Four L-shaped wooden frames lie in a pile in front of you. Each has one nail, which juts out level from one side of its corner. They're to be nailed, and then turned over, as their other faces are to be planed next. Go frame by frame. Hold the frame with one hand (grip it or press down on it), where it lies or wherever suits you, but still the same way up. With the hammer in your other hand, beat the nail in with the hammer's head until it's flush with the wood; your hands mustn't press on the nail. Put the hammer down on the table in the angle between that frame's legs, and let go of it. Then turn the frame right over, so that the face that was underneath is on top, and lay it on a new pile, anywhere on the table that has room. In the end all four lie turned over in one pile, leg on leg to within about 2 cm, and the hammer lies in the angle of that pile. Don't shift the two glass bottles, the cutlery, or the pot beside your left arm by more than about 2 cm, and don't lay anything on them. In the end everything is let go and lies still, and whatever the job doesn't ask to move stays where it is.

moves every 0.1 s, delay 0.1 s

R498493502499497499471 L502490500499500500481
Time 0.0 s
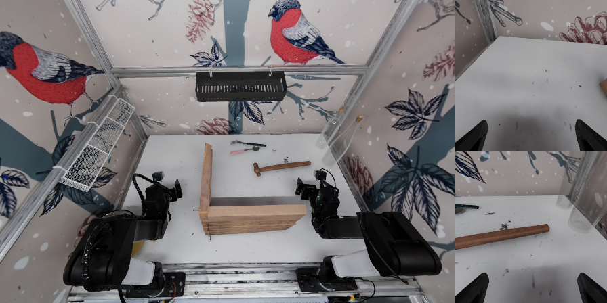C550 R592679354515530594599495486095 L427680352485536592599498516094

R496486504498495498471 L504480501498500500481
R490484509498488496485 L509469500496501499490
R485485514497482494500 L515465500493501499500
R480496514494476493500 L518472494488501498500
R476500512493473492500 L518482489484501498500
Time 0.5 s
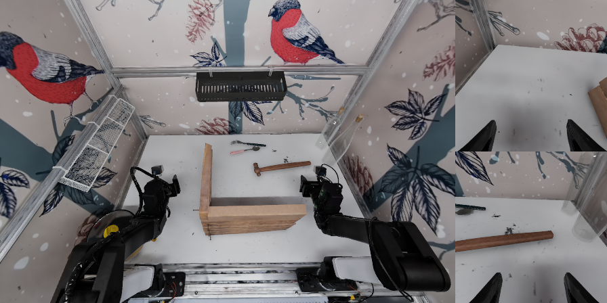C550 R590675357505532594600491498066 L431667353488536592599498514076

R473500512494471492500 L516487485481500499500
R471500511494471491500 L515486484480499499500
R471502511494470491500 L516482483481499499500
R472504510494470491500 L515479482482499499500
R473504509494471492500 L514479481482499499500
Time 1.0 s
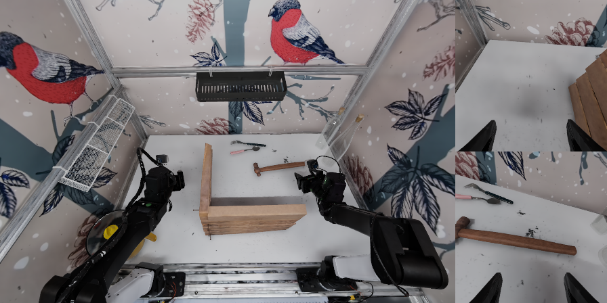C550 R582673363479539590594482530066 L439656350491552585599499511076

R473505507494471492500 L514478480483499499500
R473504506494470492500 L514477480483499499500
R474505506494470493500 L515479479483499499500
R474505505494470493500 L515481479482499500500
R474507502494470493500 L515481478482500500500
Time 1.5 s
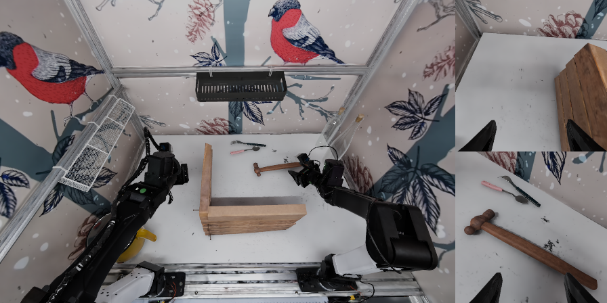C550 R575673368459547578579476556066 L446643346494563577600499509076

R473507500494470493500 L515482478482500500500
R473508500494470494500 L516482478483499500500
R473508499494470494500 L518486477483499501500
R471508497494469495500 L520488477483499501500
R469508494493469495500 L521490476483499502500
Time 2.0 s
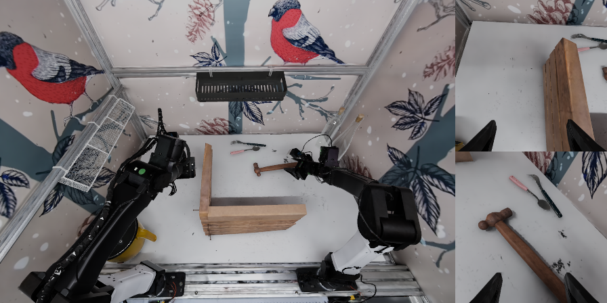C550 R568674375441556558552472581066 L457632341497576565600499505076

R469508493493469496500 L521491477483499502500
R470508492493469496500 L522493476484499502500
R471509490492469496500 L521495476484499503500
R472509489492470496500 L519504476483499504500
R472508488491470496500 L518511477483498504500
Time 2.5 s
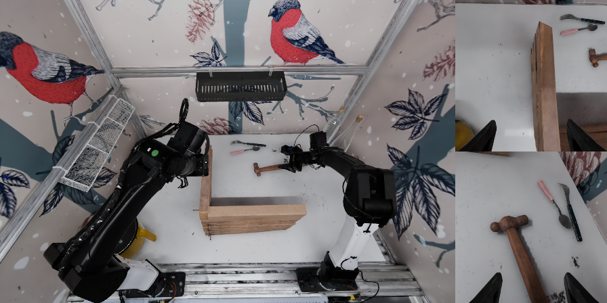C550 R560675380431564534519470594066 L469627336499586552600500501076

R474508485491472497500 L513519478484498505500
R477508482491476498500 L511520481486498504500
R481508479490480499500 L508518484488498503500
R486506479491485500500 L505512488492498502500
R489508482492489501500 L503508491494499501500
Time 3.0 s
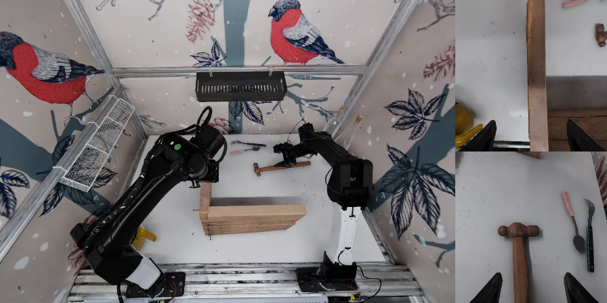C550 R553677382430570514491472596066 L475634331494592538600506502076

R492511484492492501500 L502506493496499501500
R492512488493494501500 L501507494496499501500
R492513490493495502500 L501509494496499501500
R491512490494496502500 L501511494496500502500
R491511492494496502500 L502512493496500502500
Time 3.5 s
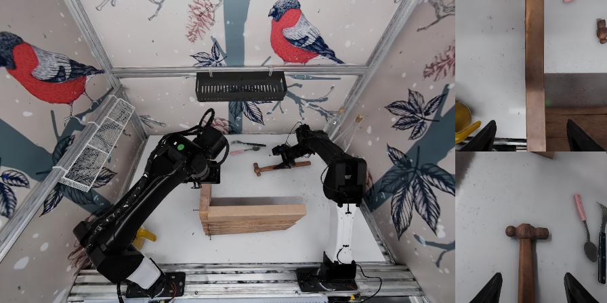C550 R552680380430571508485475596066 L475635330494593536600505502076

R492509492495496502500 L502509495496500501500
R492507492495497502500 L502506496
R493505491495497502500 L501505497
R493503491495498502500 L500504497
R494503491495498502500 L500504497
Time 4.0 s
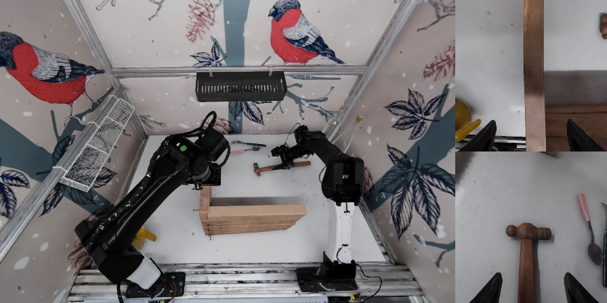C550 R552682380430571507484475595066 L476636329494593535600506501076

R493503491494498502500 L500504498
R494503492495498502500 L500504498
R495502494496499502500 L500504498
R497499496 L499503498
R499497499 L499502497
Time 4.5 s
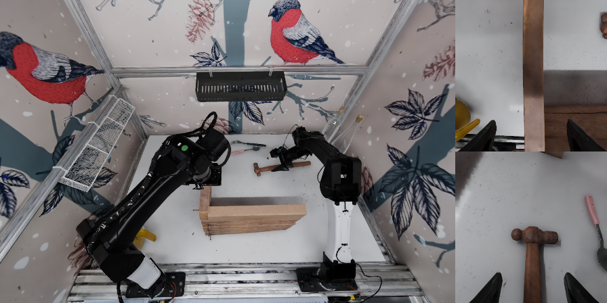C550 R550683378429570502482479596066 L476637329494594534600506502076

R500498500 L499501497
L499500498
hold
hold
hold
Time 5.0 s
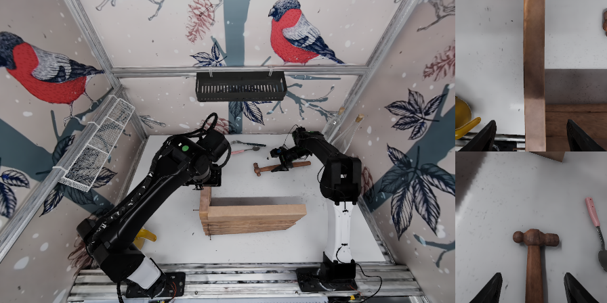C550 R550683378428570502482479596066 L476637329493594533600507502076

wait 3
R499504505495500499500 L500510505501500500500
R498508510490499498500 L501520509502499500500
R497520509489499498500 L501528510
R497532499487499497500 L502526510505499498500
R497536490488499497500 L502520510507499497500
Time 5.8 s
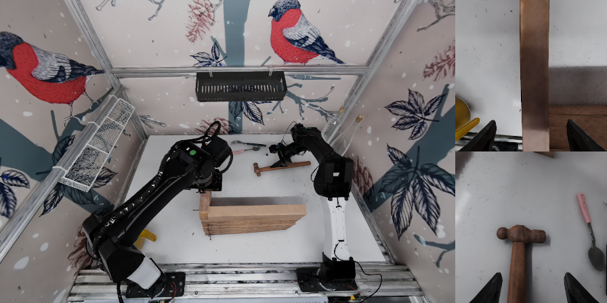C550 R550687384428570498483484597066 L475648328489595528599511501076

R498534493493499498500 L503516510508499496500
R498527495497499498500 L503511511508499495500
R499523497 L502508510508499496500
R499519498499499498494 L502502510507499496460
R499515498499499498494 L502497509507499497460
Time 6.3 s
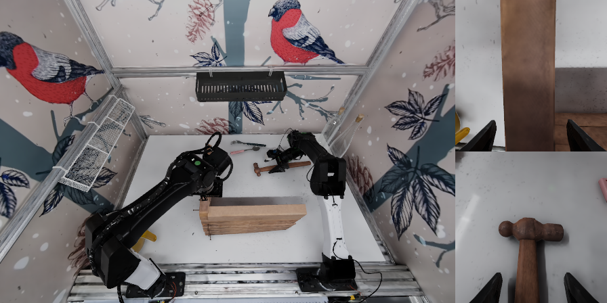C550 R549695383429570495482489598063 L476657329490595530600510501057

R500512497498499498491 L501493508506499497460
R500509497499500498494 L500492506505499497463
R500509497499500498491 L500491506505499497471
R500508497499499498494 L501491505505499497471
R500506497499499498491 L501491505505500497471
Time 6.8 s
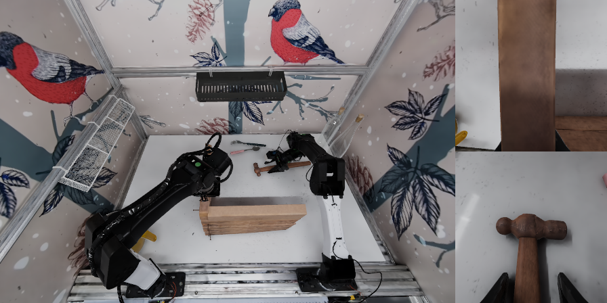C550 R549697383429570494482490598049 L476658329490595531600510502030

R500504498499499498494 L501491505505500497490
R500504498499500499491 L501490505504500498490
R500504498499500499494 L501489505504500498490
R501502499499500500490 L501489505503500498490
R501501499499500500493 L501490505503500498490
